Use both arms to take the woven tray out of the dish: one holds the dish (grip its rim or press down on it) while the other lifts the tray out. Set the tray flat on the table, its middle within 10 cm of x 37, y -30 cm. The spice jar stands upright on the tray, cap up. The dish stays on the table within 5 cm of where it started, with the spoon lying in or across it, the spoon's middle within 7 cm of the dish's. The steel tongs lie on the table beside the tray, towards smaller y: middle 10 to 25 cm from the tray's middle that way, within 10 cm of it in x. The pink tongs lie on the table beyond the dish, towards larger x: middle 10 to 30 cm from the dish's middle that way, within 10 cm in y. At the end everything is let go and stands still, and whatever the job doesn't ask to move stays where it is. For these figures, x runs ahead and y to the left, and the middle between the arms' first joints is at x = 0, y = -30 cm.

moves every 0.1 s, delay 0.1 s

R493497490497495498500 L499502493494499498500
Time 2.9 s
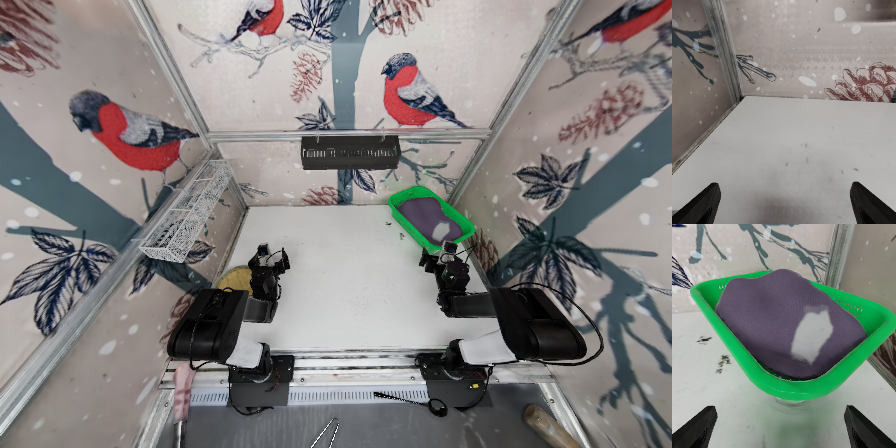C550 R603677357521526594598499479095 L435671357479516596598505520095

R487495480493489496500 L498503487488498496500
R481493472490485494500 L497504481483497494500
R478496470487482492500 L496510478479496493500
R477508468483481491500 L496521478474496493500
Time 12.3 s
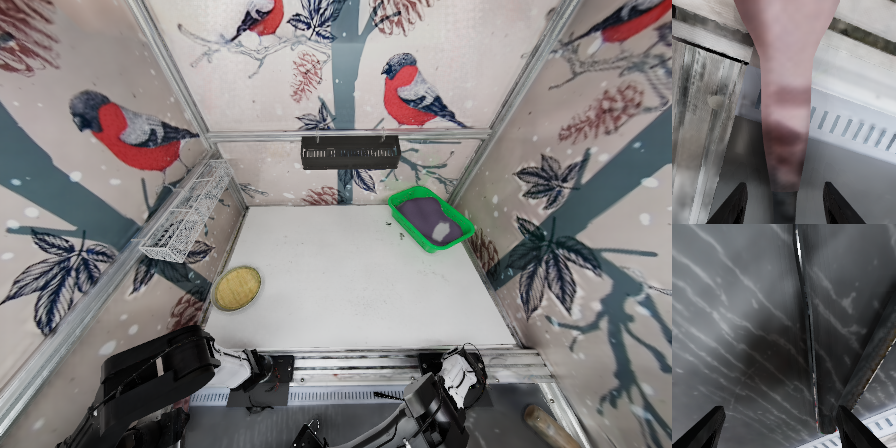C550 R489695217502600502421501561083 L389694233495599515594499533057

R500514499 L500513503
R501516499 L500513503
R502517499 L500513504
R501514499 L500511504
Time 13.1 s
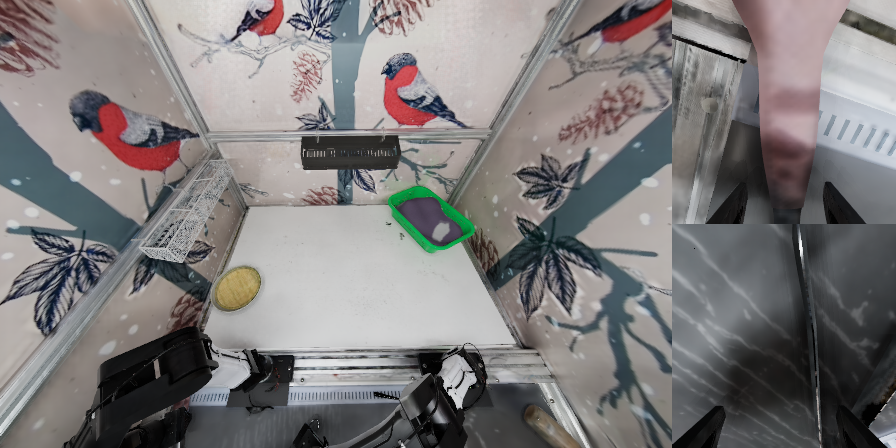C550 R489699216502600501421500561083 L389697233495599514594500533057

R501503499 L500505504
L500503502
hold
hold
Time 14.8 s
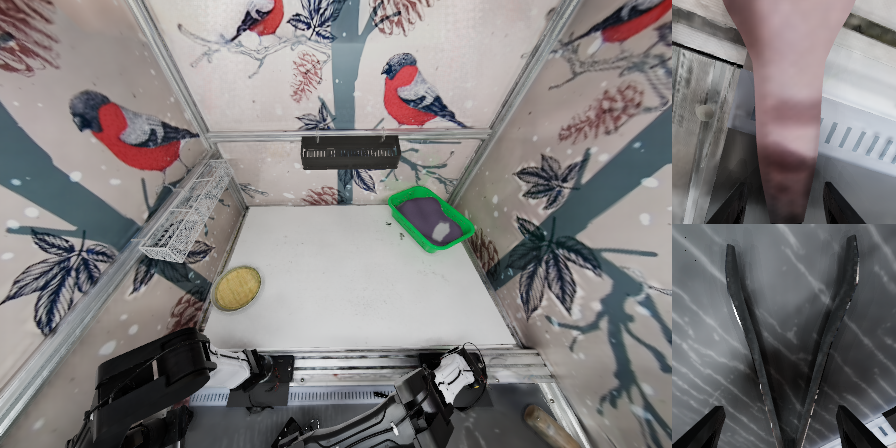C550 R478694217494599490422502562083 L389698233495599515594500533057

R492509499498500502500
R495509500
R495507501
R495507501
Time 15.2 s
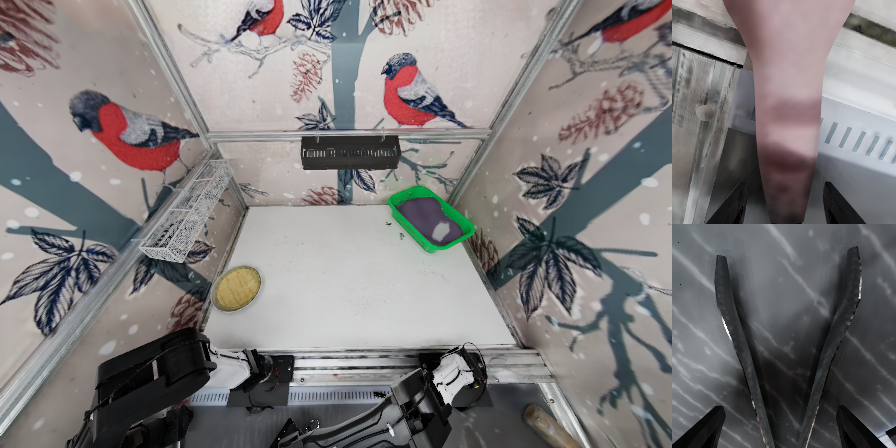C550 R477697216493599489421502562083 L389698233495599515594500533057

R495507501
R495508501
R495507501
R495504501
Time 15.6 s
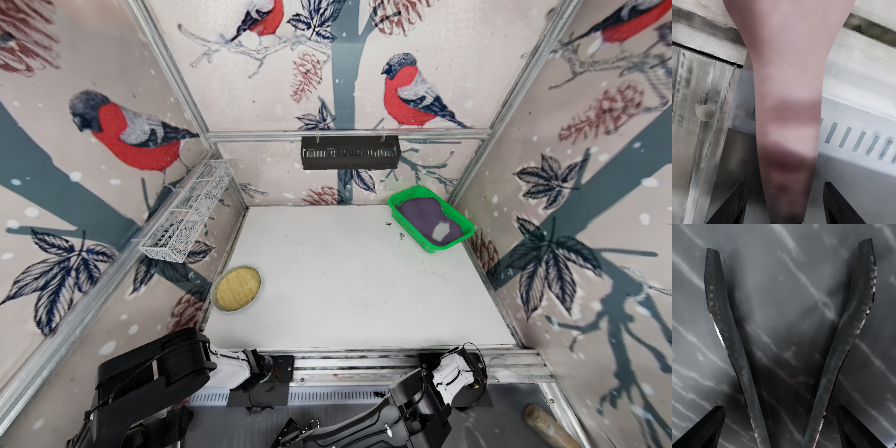C550 R477700216493599489421502562083 L389698233495599515594500533057

R495501501
R496500501
R496499501
R497499502
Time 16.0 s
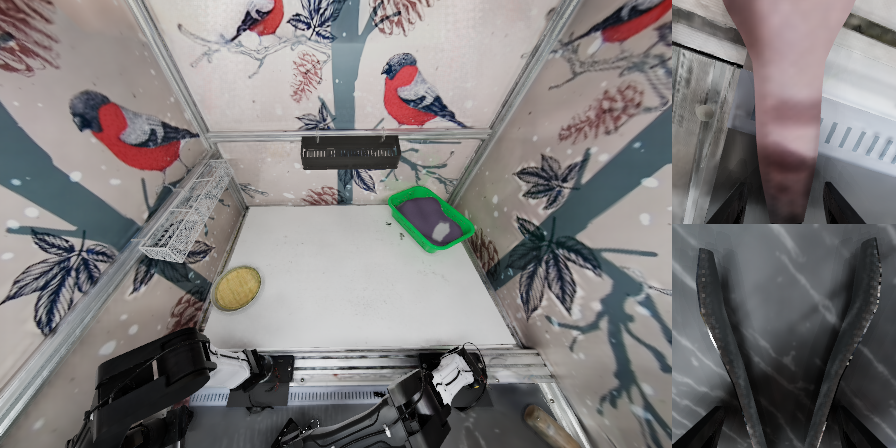C550 R477701216493599489421501562083 L389698233495599515594500533057

R497499501
R498500500
R498499500
hold
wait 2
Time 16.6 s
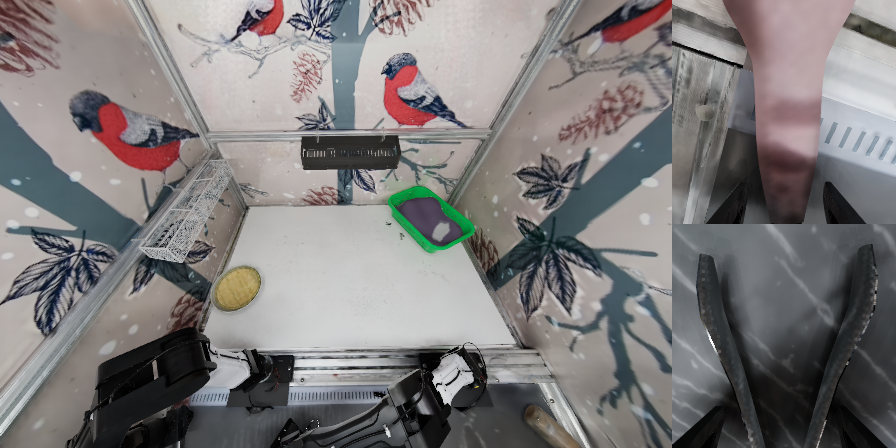C550 R476701216492599488421501562083 L389698233495599515594500533057

R499500501499501500460 L500500500500500500460
R500500501500501500460 L500500500500500500460
R501499501500500500460 L500500500500500500462
R503499500500500499460 L500500500500500500479
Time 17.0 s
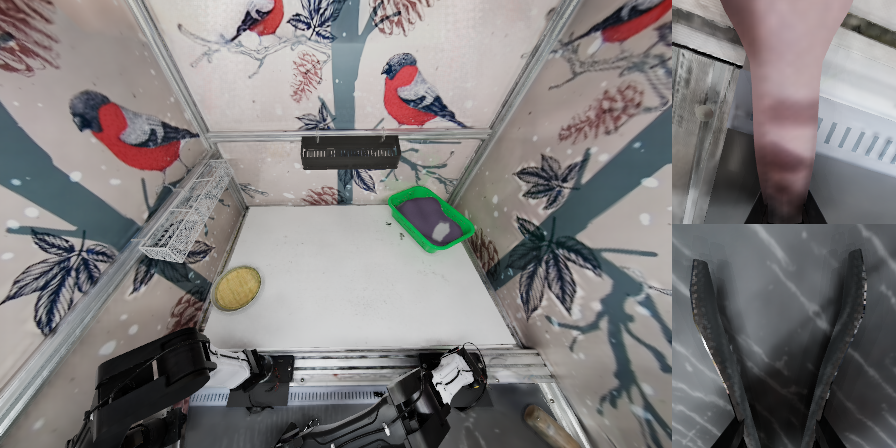C550 R475701216491599487422501562045 L389698234495599515594500533022

R504500500501500499460 L500500500500500500479
R503500500501500499460 L500500500500500500479
R503500500500500499460
R502480501 L503482500
R502461501 L506464501
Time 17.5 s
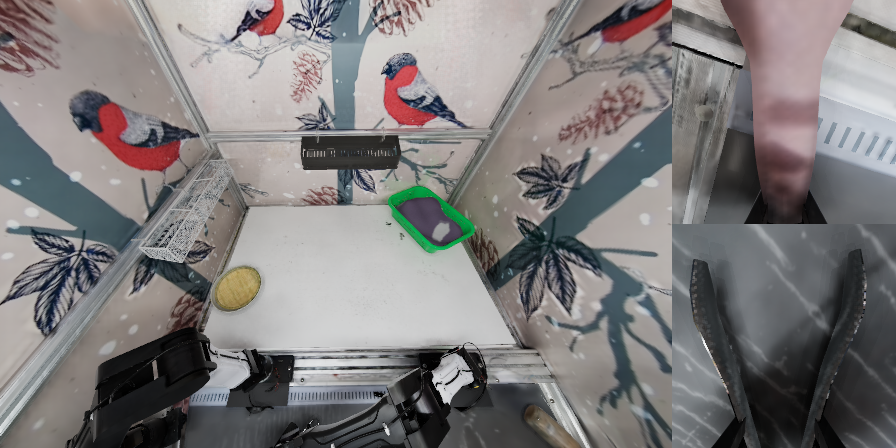C550 R475701216491599487422501562044 L389698234495599515594499533022

R507451508500504500490 L508456509500497501490
R508446514500508502490 L506453515498493503490
R515457522499513503490 L509467525499490502490
R518466529500516503490 L510481533500487500490
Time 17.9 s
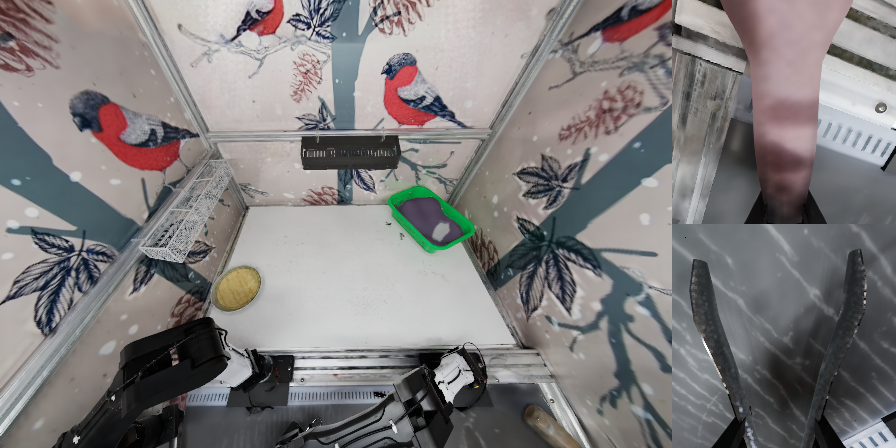C550 R479693218494599488423503564044 L391688236494599514593500536022

R517475532500518504490 L509492536501486500490
R510480530500519507490 L509496536501484500490
R507482528500520508490 L505495534500482501490
R505481528500520509490 L501494533500482502490
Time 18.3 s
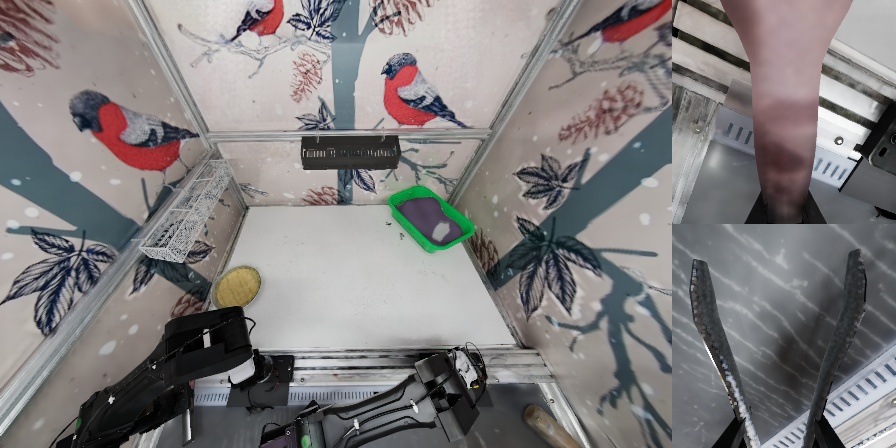C550 R490690228498600491435506576044 L395686248495599514590499544021

R503479528500520510490 L499495532500481502490
R503480529500520510490 L498496532500480502490
R504481529500520510490 L497496532500480502490
R504482529501520509490 L495496531499480503490
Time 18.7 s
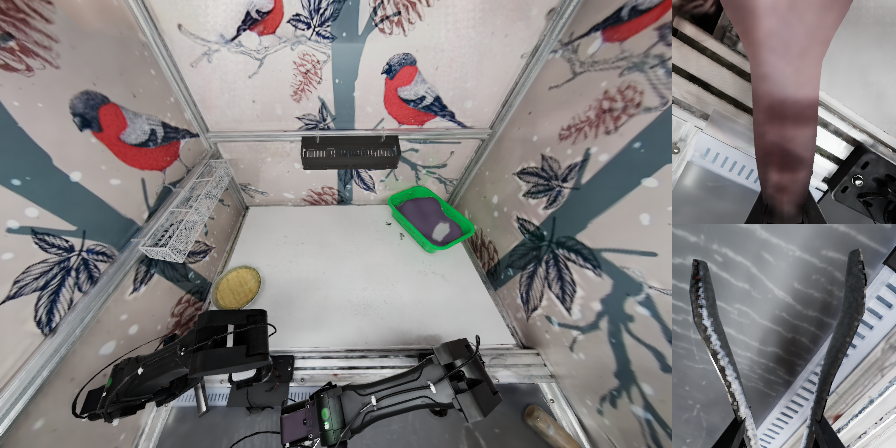C550 R497689237496600492450505587044 L397686260494599513584497555021

R505483529501521509490 L494495529499479504490
R505483530501521509490 L494496528498478504490
R507484531501521509490 L494495527498478505490
R506483531502521509490 L494495528498478506490
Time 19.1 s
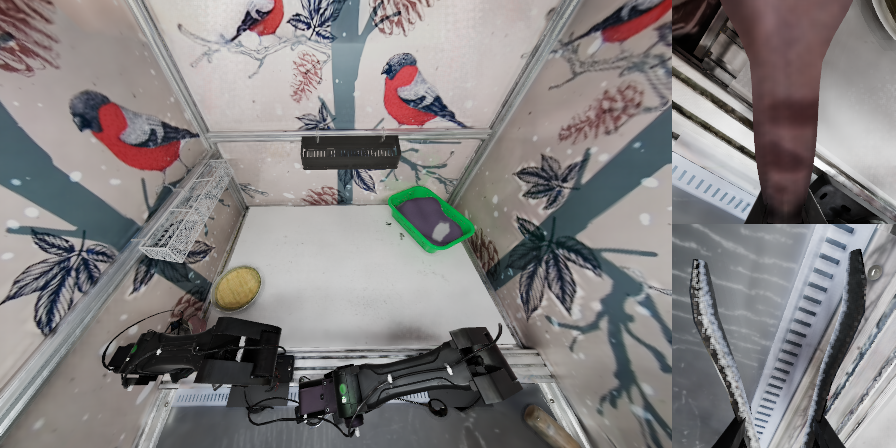C550 R503689246494600494468504595044 L399686271495599513576496565021

R506484531502521508490 L495495528498478507490
R506485531502520508490 L495495528498478507490
R507486532502520508490 L496495528499478508490
R508487533502520507490 L497495528500479508490
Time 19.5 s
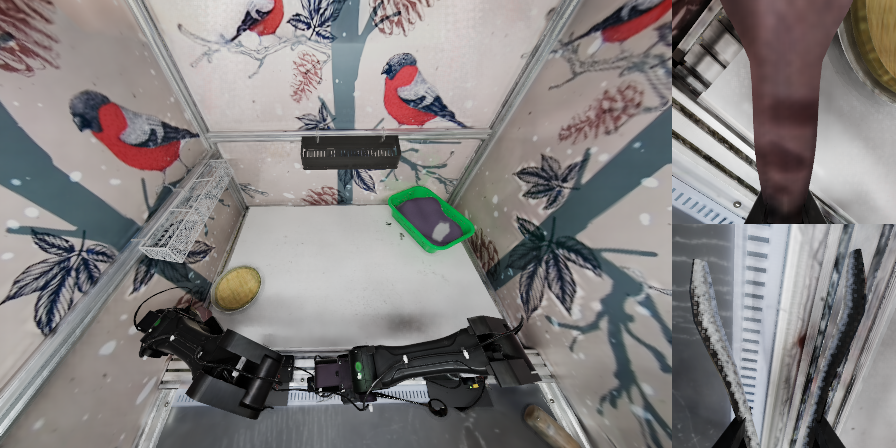C550 R510688255492600496488503599044 L403686282495599509567497574021

R508486533503520507490 L500495527500480508490
R507487533503520507490 L501494527501481509490
R509488533503520507490 L503494527501483509490
R509488534503520507490 L505494527502484509490
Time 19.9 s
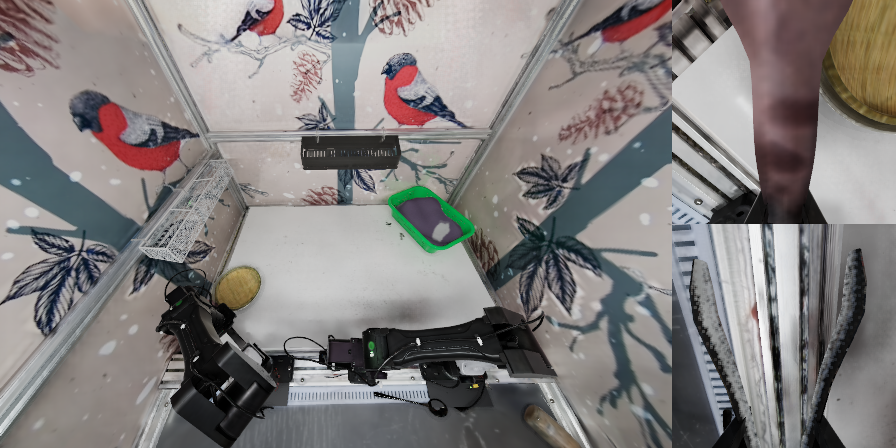C550 R517688264491600498507503600044 L409686290494600506559498581021

R509488535504520507490 L505494529502486508490
R508488535504519506490 L504494530502486508490
R508489535504519506490 L499493534503487508490
R509490535504518506490 L495489540505487510490
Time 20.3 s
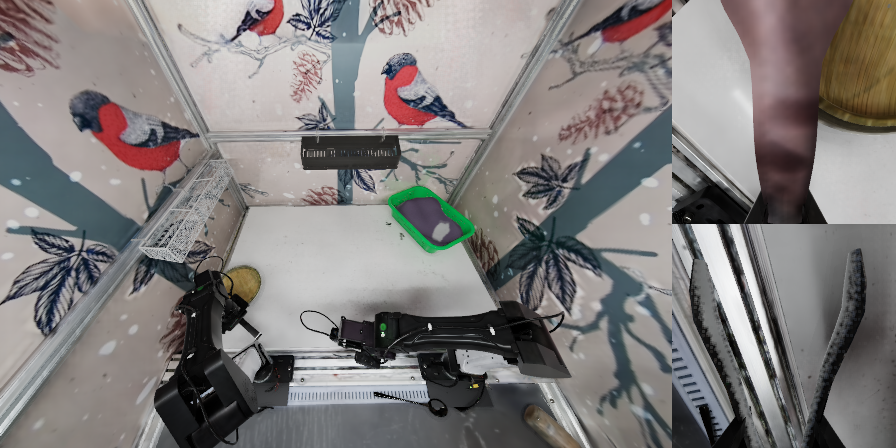C550 R523687273490600500527503596044 L416688297494600502554501584021

R511490536504518505490 L489487546507487510490
R510490536505518505490 L488487548507488510490
R510490537505518505490 L485488548507489510490
R511491537505518504490 L485489549507490510490
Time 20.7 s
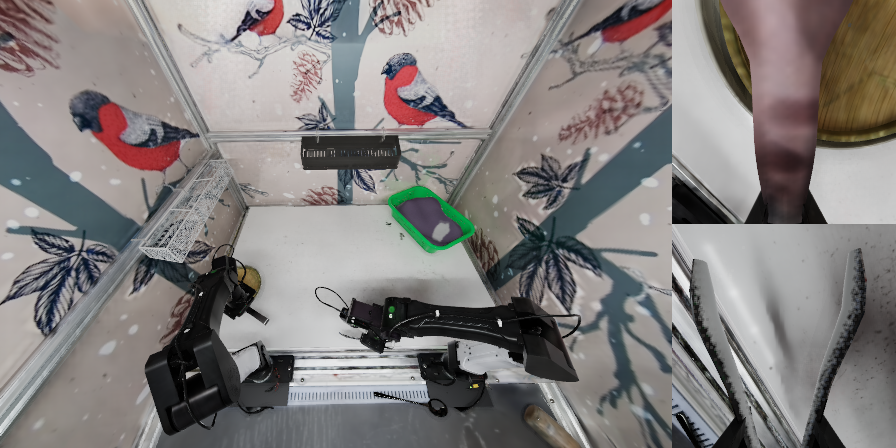C550 R529687283490600502545502589044 L419688307493600500547503588021

R511491538505518504490 L483489549507491509490
R510491539505517504490 L482489549507492509490
R511492539506517504490 L481489549507493509490
R511492539506517504490 L482489549507493509490
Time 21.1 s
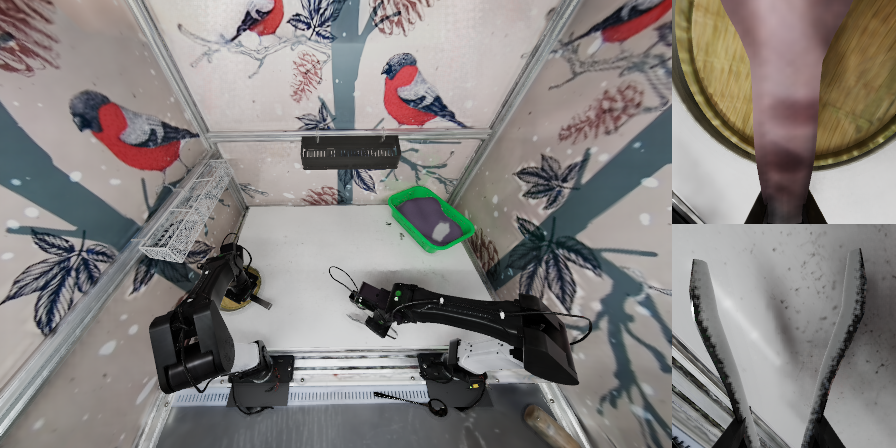C550 R534688293491600504561502579044 L418688318492600499541504591021

R510492539506517504490 L482489549507494508490
R509492540506517504490 L482489548507494508490
R508493542506517503490 L482489548506494508490
R507494543506517503490 L483490547506494508490
